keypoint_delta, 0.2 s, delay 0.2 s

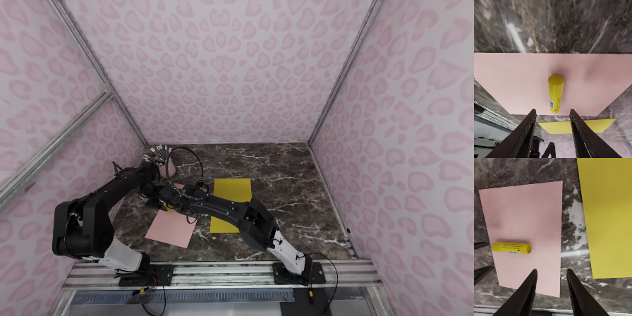R -202 715 282, -11 96 27, 96 17 -21, 40. L -340 736 316, 24 97 -6, 21 1 98, 48. Camera 802, 0 77 64, 100 0 0

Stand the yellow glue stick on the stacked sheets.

R498501501498501500506501498 L503540500500501504496501496
